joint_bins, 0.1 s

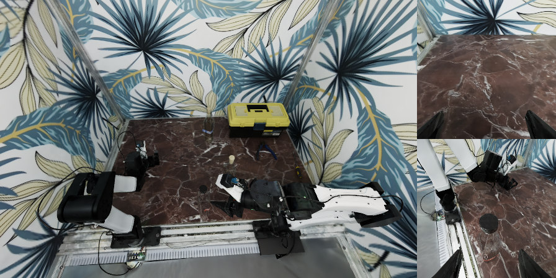R joints 86 42 47 -32 19 8, 75 -40 278, 36 82 -44, 91 -41 -1, 64. L joints -1 88 21 44 -3 -1, 385 307 89, 91 3 -41, 4 -100 0, 94. Camera -118 2 813, 63 -3 -78, -5 -100 0

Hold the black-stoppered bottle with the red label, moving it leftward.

125 134 126 135 123 126 175 128 128 128 128 128 128 255
